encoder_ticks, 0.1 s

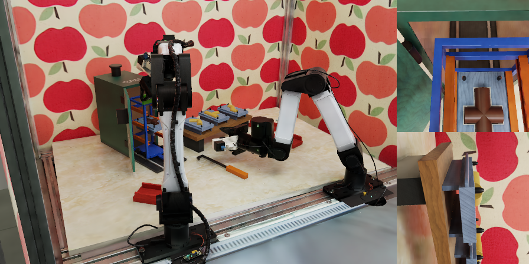R joints 44 121 35 83 26 -86, 382 -39 90, 95 30 -4, 5 -2 100, 34. L joints -21 101 100 -52 -27 -31, 450 215 249, 66 23 -71, 33 -94 0, 46. Camera -699 577 632, 83 -40 -40, -43 -90 0
2547,3421,2451,2989,2345,1064,34,1813,3194,3188,1457,1743,1699,46

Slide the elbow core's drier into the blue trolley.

2533,3434,2482,2996,2303,1025,34,1809,3184,3176,1459,1743,1694,30
